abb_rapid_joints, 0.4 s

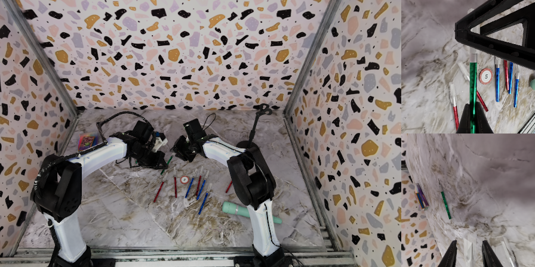R joints 30 121 86 -17 -24 64, 429 17 80, 30 63 -71, -31 -64 -70, 29. L joints -25 110 80 -41 24 -9, 355 58 85, 11 -52 -85, -37 -81 45, 6. Camera -136 -75 877, 64 -2 -76, -2 -100 1
T_ROB_R: MoveAbsJ [30.2,120.9,86.3,-17.0,-23.9,64.3], vmax, fine, tool0;
T_ROB_R: g_MoveTo 28.8;
T_ROB_L: MoveAbsJ [-24.9,109.9,80.0,-40.9,24.5,-9.4], vmax, fine, tool0;
T_ROB_L: g_MoveTo 6.5;

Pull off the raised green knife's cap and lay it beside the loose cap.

T_ROB_R: MoveAbsJ [30.1,120.9,86.2,-16.8,-23.9,64.2], vmax, fine, tool0;
T_ROB_R: g_MoveTo 0.0;
T_ROB_L: MoveAbsJ [-24.9,109.9,80.0,-40.9,24.4,-9.4], vmax, fine, tool0;
T_ROB_L: g_MoveTo 0.0;
